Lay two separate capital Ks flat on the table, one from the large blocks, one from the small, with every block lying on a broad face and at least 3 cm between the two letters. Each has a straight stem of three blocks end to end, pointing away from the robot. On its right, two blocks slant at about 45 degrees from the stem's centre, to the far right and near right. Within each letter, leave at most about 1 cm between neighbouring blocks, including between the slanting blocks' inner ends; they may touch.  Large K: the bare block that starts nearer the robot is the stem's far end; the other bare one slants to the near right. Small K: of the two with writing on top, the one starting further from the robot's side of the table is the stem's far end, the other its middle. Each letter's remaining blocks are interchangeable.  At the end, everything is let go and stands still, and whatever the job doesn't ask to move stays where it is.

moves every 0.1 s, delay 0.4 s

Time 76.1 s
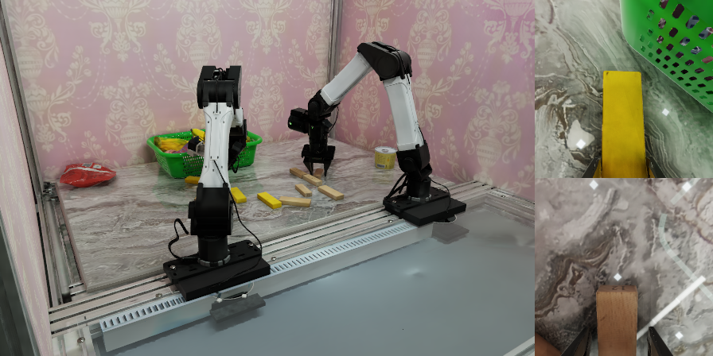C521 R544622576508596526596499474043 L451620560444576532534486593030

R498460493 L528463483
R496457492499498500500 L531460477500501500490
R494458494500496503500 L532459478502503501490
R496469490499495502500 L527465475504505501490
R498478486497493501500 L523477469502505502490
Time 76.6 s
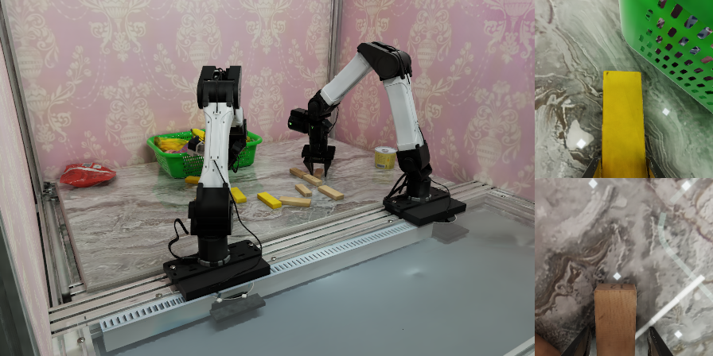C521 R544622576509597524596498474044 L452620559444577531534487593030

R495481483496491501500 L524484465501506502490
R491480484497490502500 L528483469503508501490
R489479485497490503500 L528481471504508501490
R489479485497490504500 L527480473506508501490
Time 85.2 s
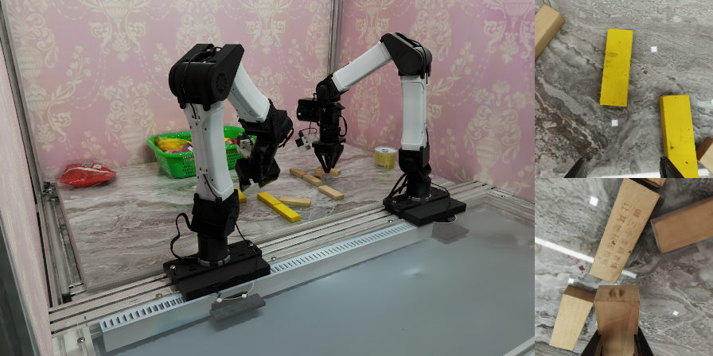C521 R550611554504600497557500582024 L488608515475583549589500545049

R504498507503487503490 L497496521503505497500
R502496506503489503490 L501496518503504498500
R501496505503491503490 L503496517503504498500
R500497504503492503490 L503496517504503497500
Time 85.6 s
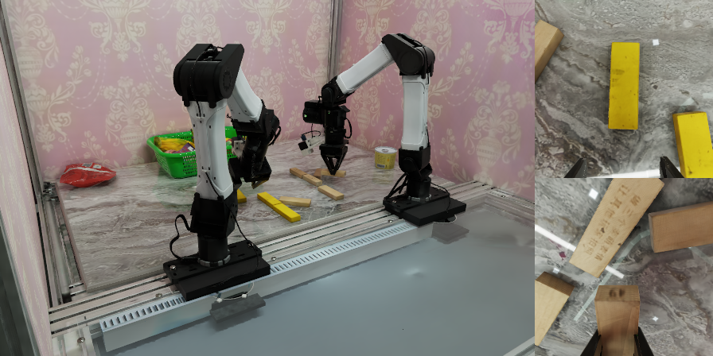C521 R554613556504600497543501590024 L484609519477585547591502541049

R500498503502492503490 L501497517504503497500
R500499503502492502490 L500497517504502497500
R499499503502492502490 L501497517504502497500
R499498503502494502490 L504495515504502497500
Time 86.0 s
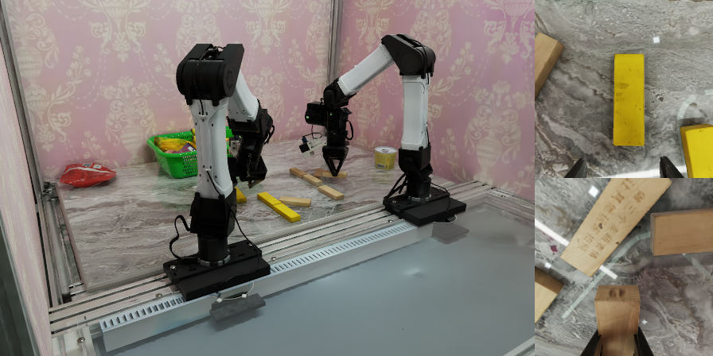C521 R555615557503600498534501594024 L482610522478586546592504538049

R500497502502496501490 L505494513505502497500
R500496502502498501490 L506493512505502497500
R500496501 L506493511505501497500
R500496501 L505494511505501497500
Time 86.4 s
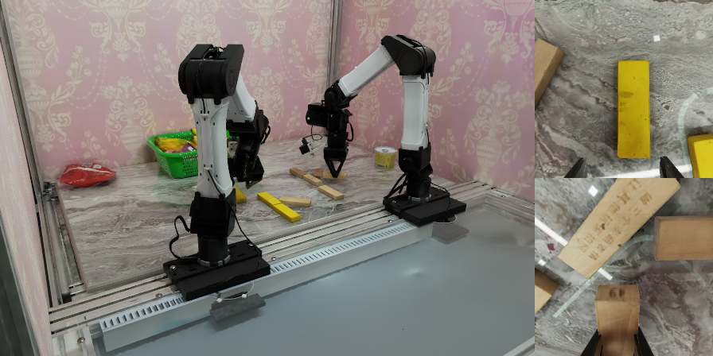C521 R555616558502600499529501596024 L480612523478586545593504538049

R501496501 L505494510504501497500
R500496501 L504494510504501498500
R500496500 L503495507503500499500
R500496500 L502498504
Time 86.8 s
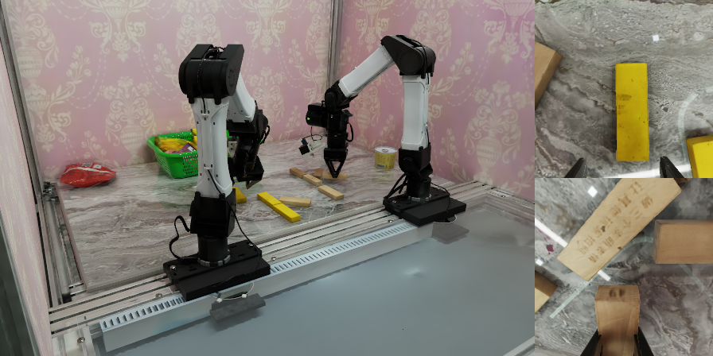C521 R555616558502600500527500596024 L480612524479586546593504536049

R500496500
R500498500
hold
hold
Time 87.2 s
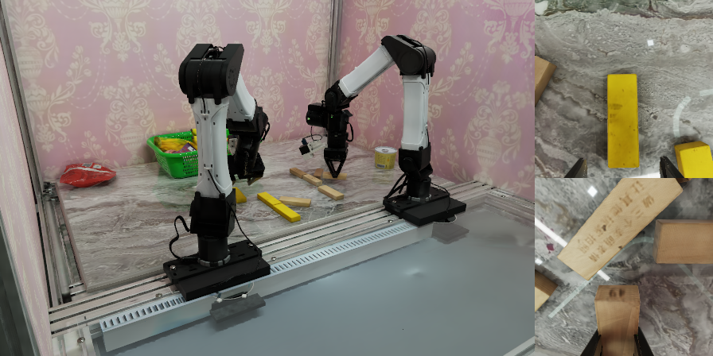C521 R555616558501600500526500597024 L481610527481585549593501536049

hold
R501506501
R502513503
R502518503 L497510508501500500500
R500520503 L495519518503500499500
R498519503 L494526519502500500500
R497516503 L494525518
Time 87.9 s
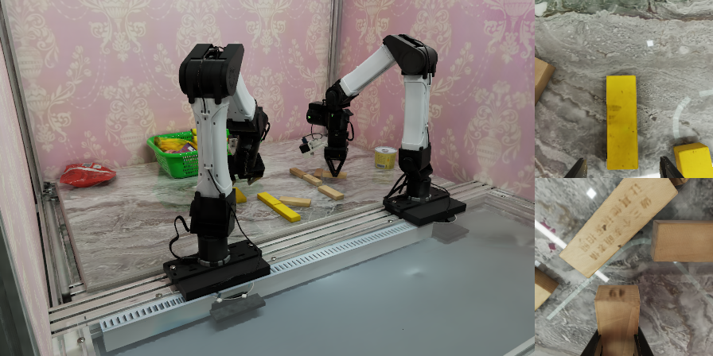C521 R555616558501600501526499597024 L481610527481585549593500536049

R494510506 L497516512501501500500
R491506509 L498510509
R492504508 L499504506
R492502508 L500501504
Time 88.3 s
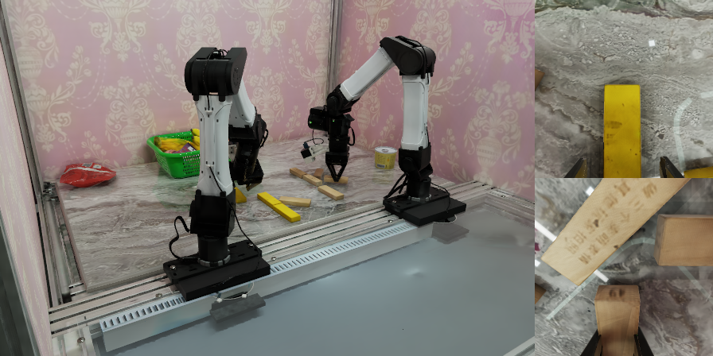C521 R556620558501600501526499597024 L480617530480585548593501538049

R494501506 L500500503
R496502505
R496502505
R496502504
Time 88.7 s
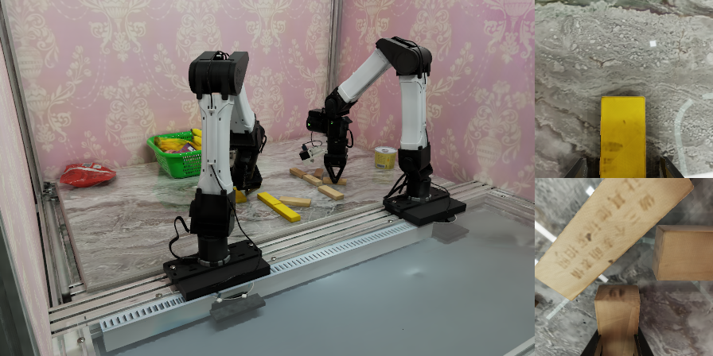C521 R555621559501600501526499597024 L479621532479585548592501538049

R497501503500500500521 L500501500500502499468
R498501501500500501521 L500501500499501500468
R499500501500500501515 L501501499499501500483
L500502498499500500489
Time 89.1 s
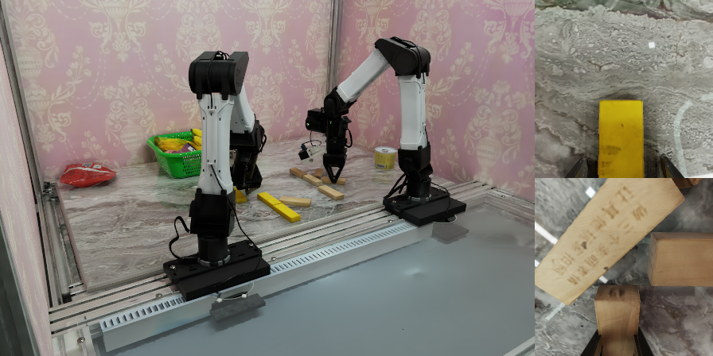C521 R554621560501600501526499597024 L479620533480585549593500538049

L500501498499500500489
L500501498499500500489
R500480498 L502481492
R500460498 L504461487
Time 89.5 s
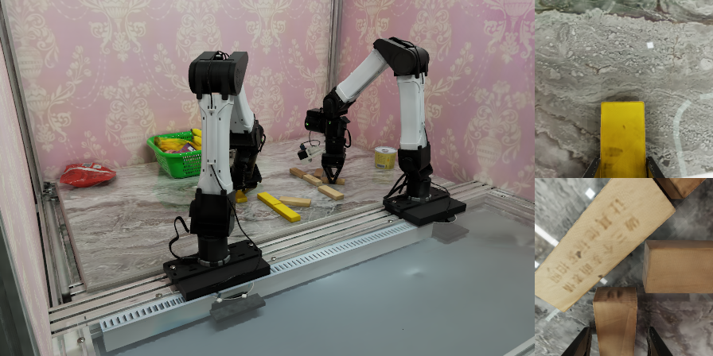C521 R554621561501600501526499597043 L479620534481585550593500536029

R499457495500505500500 L510456488500504500490
R500461491500510500500 L514457494502507500490
R503476479498517499508 L524472499500513500490
R504485470496521497508 L530484499498517501490
R500488467498524498505 L535488503498519500490
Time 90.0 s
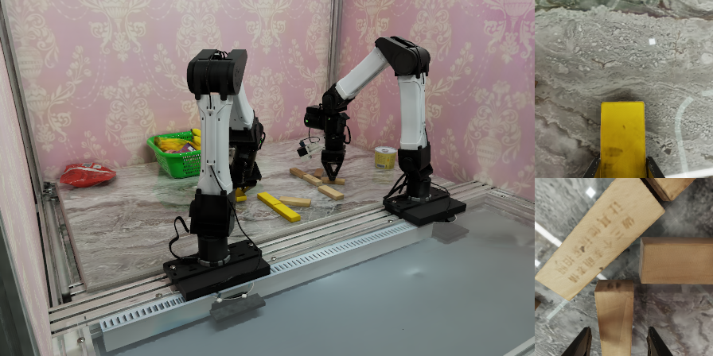C521 R553616561501600501526499596043 L479616532480585548593501536029

R499490467499527499500 L538490507499520500490
R500494467499528499500 L539493511500520500490
R502498467499529499500 L539499511500521501490
R502501468499530499500 L538505510499521501490
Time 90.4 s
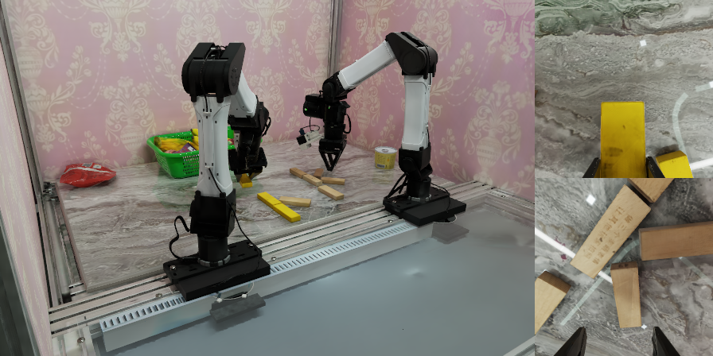C521 R552609558500600501539499592051 L485607532487585551597500525029

R501502470499529499500 L537505511500520500490
R501500478499523500500 L529501511502515499490
R501501482500520500500 L525501511503513499490
R501501484500518500500 L522501511503512499490
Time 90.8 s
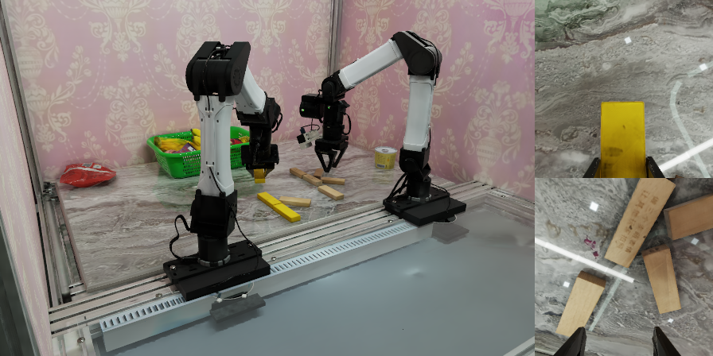C521 R550608548500600501558499581051 L496606535497585552600500506029

R500502484500516501500 L522503511503511499490
R500502486501514501500 L520502510503510499490
R500501490501511501500 L517499508504508498490
R500501492501510501500 L513499507504507498490
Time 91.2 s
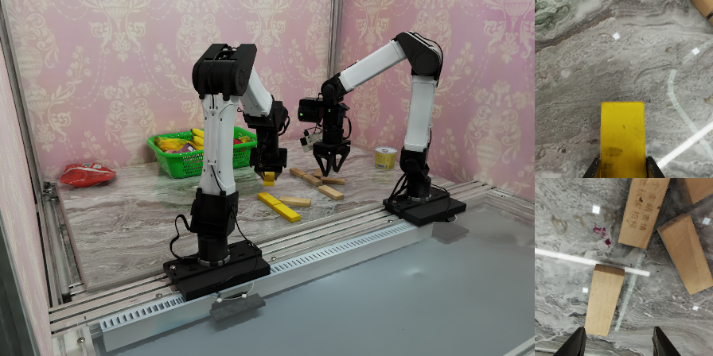C521 R549609542502600500574499568051 L503609537504586550600501491029

R500501493501509501500 L511500507504507498490
R501503492501509501500 L510503505503507499490
R501504492500508501500 L509506504502507499490
R502504493500507501500 L507507502502506499490
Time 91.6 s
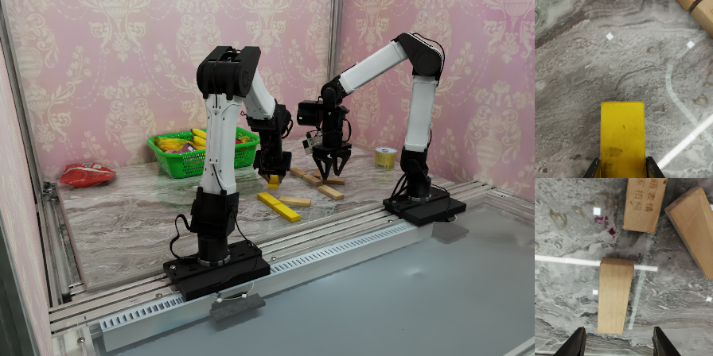C521 R549610538502600499581499559051 L507612539508587549598501483029

R501502495500505501500 L506505502502504499490
R501501495500504501500 L505503500502503499490
R501500496 L503503499
R502500496 L502503498
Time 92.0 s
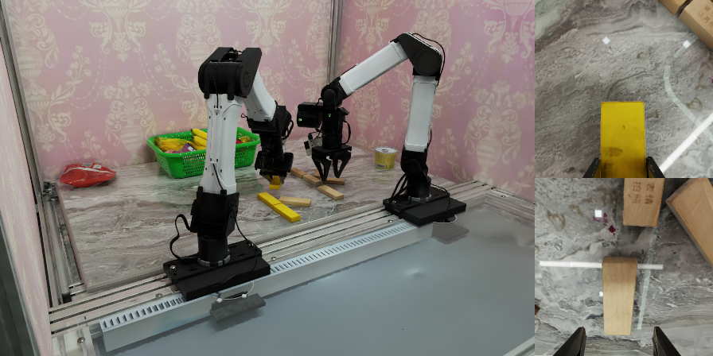C521 R548611537502600499585499553051 L509613540511586550597501477029

R503500496 L502503498
R503500496 L502503497
R502499496 L501502498
R501498498
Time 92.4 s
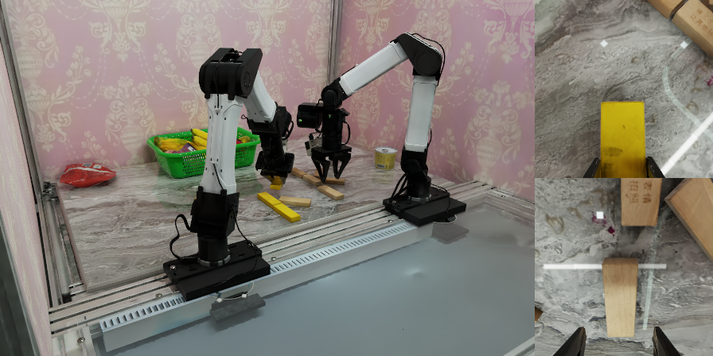C521 R548611537501600499587499550051 L510613541513585551597501475029

hold
hold
hold
hold
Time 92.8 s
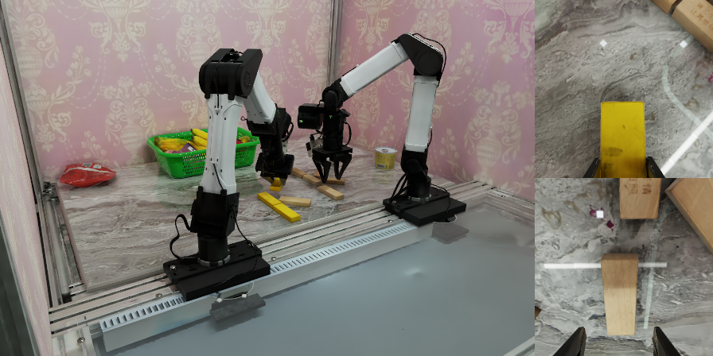C521 R548611536501600499587500549051 L510614540513585551597501474029

hold
L502506500
L504513500
R498511502501500501500 L503517499
R496522504 L503518498
R497528503 L502513498
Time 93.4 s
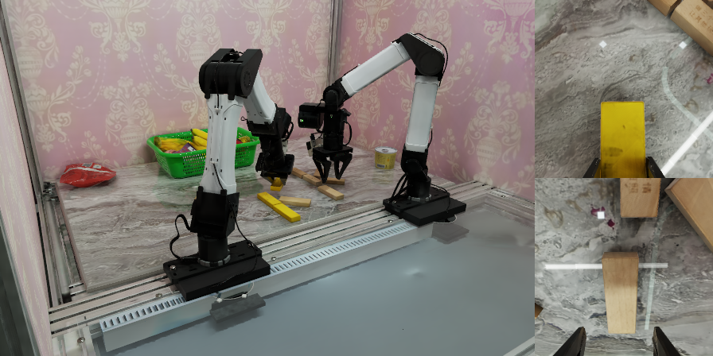C521 R548611536501600499587500549051 L510614541513585552597501474029

R496529503 L502507500
R497523503 L503503501
R497516503501500500500 L503502501
R497510503 L502502501
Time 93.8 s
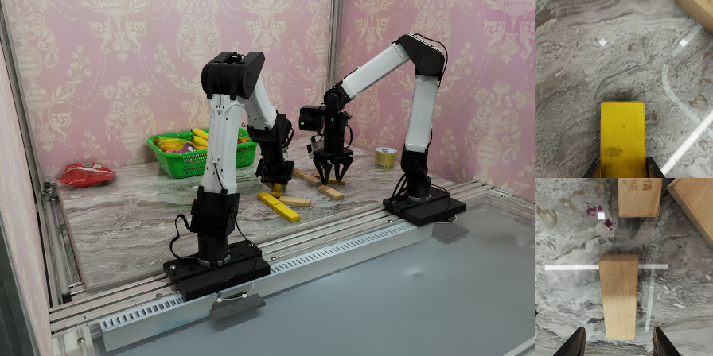C521 R549614535500600499587500549051 L510619540513585550596501474029

R498507503 L502503500
R499506502 L502503499
R501505501 L501503499
R501505501
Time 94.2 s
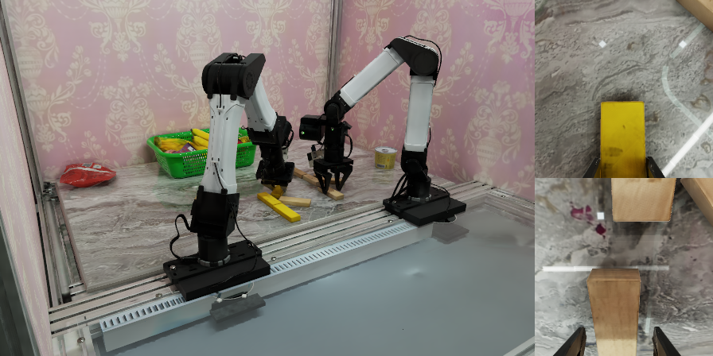C521 R549620535500600499587500549051 L510619540514585552596500474029

R502505501
R501504501500500498465 L500500500499500499521
R501502501500500499465 L500500500499500500521
R500501502500500499481 L499500500500500500515
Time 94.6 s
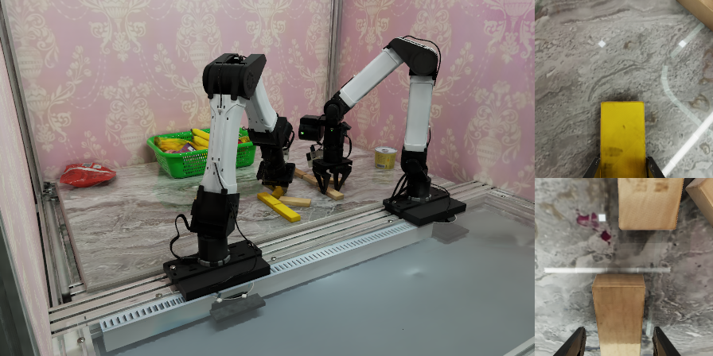C521 R548620536499600500587501549051 L511620540514585551596501473029

R500501502500500499489
R500501501500500499489
R500501501500500500489
R499480500 L498480493
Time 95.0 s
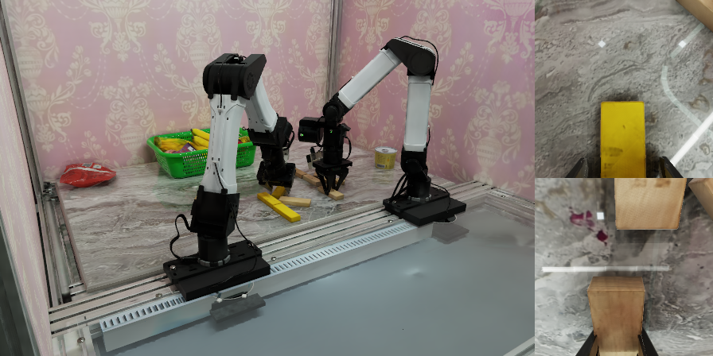C521 R549621536500600499587500549029 L511620540514585551596500473048

R499461500500499500490 L496460486
R492456500 L489455484499499500500
R484458502 L484456487499498500500
R477471501 L474472488496497501500
R473480500 L466484487493497502500
R467488501 L460486489494497502500
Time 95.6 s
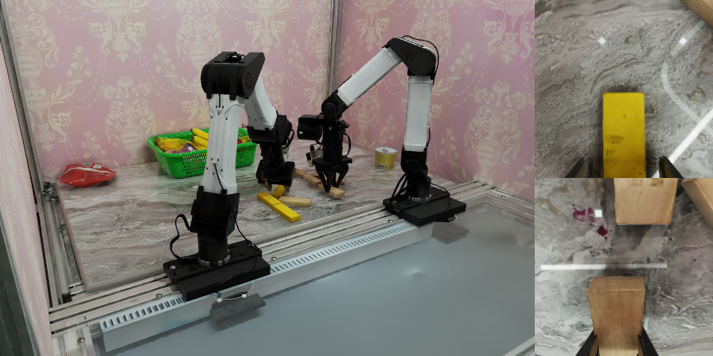C521 R548617536502600499587499549029 L510616538514585550596500473048

R465490502 L460483490495498502500
R463491503 L462484490496499501500
R463491503 L463486490495500501500
R462493503 L463488490495500501500
